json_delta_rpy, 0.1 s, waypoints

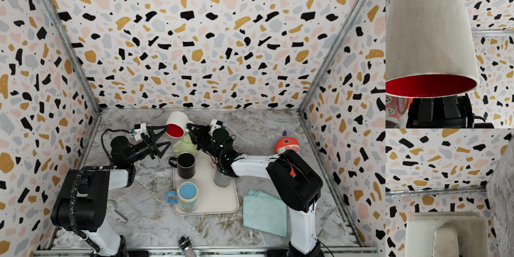R 453 63 206, 77 64 -6, -7 -1 -100, 14. L 392 153 220, 58 -82 2, -1 2 100, 95. Camera -120 64 882, 64 -2 -77, -1 -100 1

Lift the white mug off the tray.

{"right": {"position": {"x": -1.1, "y": -6.7, "z": 51.9}, "rotation": {"roll": 5.5, "pitch": -7.0, "yaw": -1.0}, "grip": 0.00}, "left": {"position": {"x": 3.5, "y": 3.5, "z": -1.5}, "rotation": {"roll": 0.6, "pitch": 0.1, "yaw": 1.7}}}
